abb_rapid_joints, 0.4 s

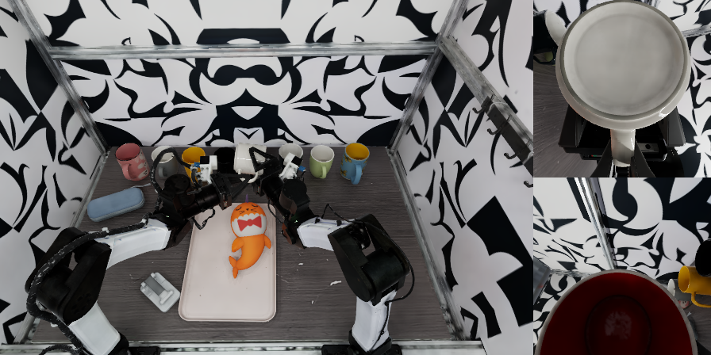R joints 30 107 55 62 -5 88, 456 -32 253, 81 56 17, 16 6 -99, 85. L joints -29 100 54 47 30 -80, 393 -14 244, 50 -87 0, -16 -9 98, 14. Camera -118 -64 897, 62 -1 -78, -1 -100 0
T_ROB_R: MoveAbsJ [29.7,106.8,54.6,61.5,-5.0,88.4], vmax, fine, tool0;
T_ROB_R: g_MoveTo 85.1;
T_ROB_L: MoveAbsJ [-28.8,99.7,54.5,47.0,30.2,-80.3], vmax, fine, tool0;
T_ROB_L: g_MoveTo 14.0;

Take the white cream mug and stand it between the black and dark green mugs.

T_ROB_R: MoveAbsJ [29.5,106.9,54.6,61.6,-5.2,88.6], vmax, fine, tool0;
T_ROB_R: g_MoveTo 65.3;
T_ROB_L: MoveAbsJ [-28.8,99.8,54.3,48.0,30.4,-80.5], vmax, fine, tool0;
T_ROB_L: g_MoveTo 92.6;
